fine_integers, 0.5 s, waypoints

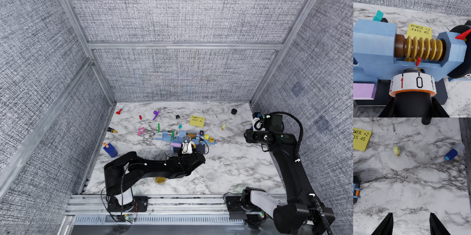R 286 -333 216, 60 -1 -80, -1 -100 0, 43. L 264 -19 113, 86 -18 -48, -10 -98 18, 43. Camera -132 55 878, 63 0 -78, 0 -100 0
28612,-33260,21647,29775,-160,9896,4341,26387,-1852,11324,25418,-13,14682,4300

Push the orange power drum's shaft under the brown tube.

28602,-33276,21649,29777,-161,9892,4356,26688,-2285,11425,25457,58,14459,2768
